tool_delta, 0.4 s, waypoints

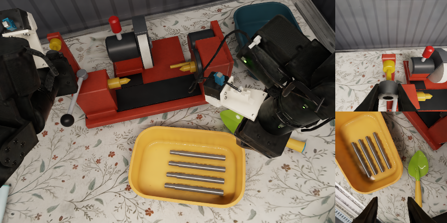R 111 449 193, -24 96 15, 53 0 84, 46. L -253 384 331, -16 41 90, 98 1 18, 28. Camera 625, -7 88 47, 100 8 0

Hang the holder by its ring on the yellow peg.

R500500501500500500501 L502500514500501500487
